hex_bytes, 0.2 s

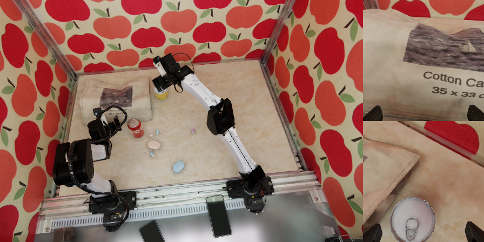R -110 854 703, -42 76 50, 77 0 63, 92. L -390 916 508, -17 43 89, 98 -2 20, 92. Camera 977, -2 88 48, 100 2 0

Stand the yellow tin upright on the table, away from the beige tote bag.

7E97BE82980C7F17F3000800800800800800800000
